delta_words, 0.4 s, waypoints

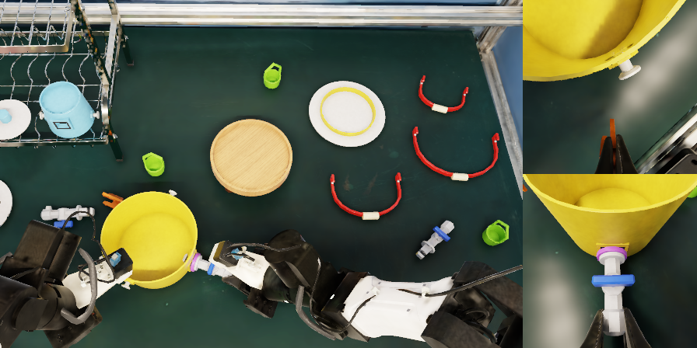R -10 833 207, -73 64 26, 33 0 94, 19. L -234 797 140, 16 98 14, 62 1 -79, 4. Camera 866, 4 90 43, 100 -5 0

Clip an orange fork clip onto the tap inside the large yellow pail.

R right 1 away 2 tipaway 0 close 13 L up 4 tipaway 0 close 4
